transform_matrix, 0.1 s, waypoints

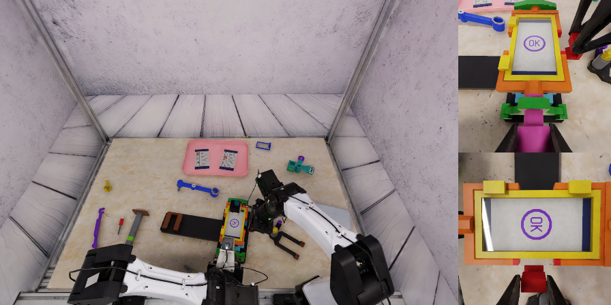R 226 -144 112, 6 39 -92, 98 -18 -1, 23. L 122 -64 96, 79 -14 -60, -16 -99 1, 28. Camera -133 -67 892, 66 0 -75, 0 -100 0
right matrix: 0.172 0.983 0.059 0.226 0.901 -0.181 0.394 -0.144 0.398 -0.014 -0.917 0.112; gripper: 0.023
left matrix: 0.594 -0.159 0.789 0.122 -0.085 -0.987 -0.135 -0.064 0.800 0.013 -0.600 0.096; gripper: 0.028

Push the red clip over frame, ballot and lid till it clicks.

right matrix: 0.147 0.986 0.076 0.229 0.895 -0.166 0.415 -0.139 0.422 0.007 -0.907 0.118; gripper: 0.018
left matrix: 0.596 -0.160 0.787 0.122 -0.092 -0.987 -0.131 -0.064 0.798 0.006 -0.603 0.096; gripper: 0.022
